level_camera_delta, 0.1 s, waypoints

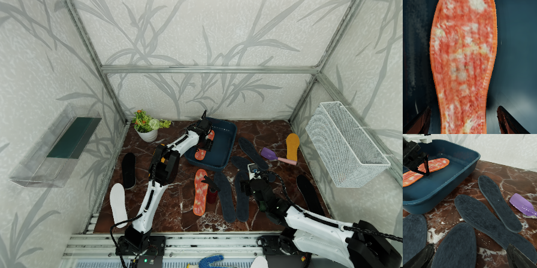R 234 778 386, -7 45 89, 98 -16 16, 83. L 10 861 623, 12 92 37, 95 1 -33, 73. Camera 889, 0 77 64, 100 0 0

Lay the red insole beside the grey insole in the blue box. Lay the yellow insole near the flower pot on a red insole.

R491503463497508497499 L488448495503501498501
